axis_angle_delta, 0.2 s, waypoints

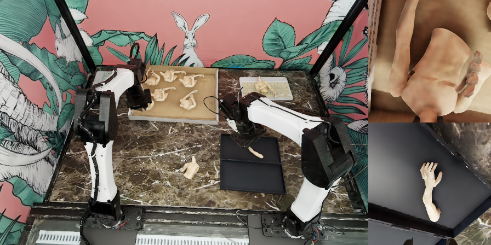R 277 -177 86, 5 -34 -94, 60 -74 30, 27. L 442 261 53, 11 -4 -99, 24 -97 6, 14. Camera -119 46 831, 54 3 -84, 5 -100 -1

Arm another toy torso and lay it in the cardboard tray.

right position: 0.1 -0.1 0.0; rotation: 0.50 -0.19 -0.84 0.5; gripper: 2.7
left position: 0.0 0.1 -0.2; rotation: -0.06 0.13 -0.99 0.6; gripper: 0.0
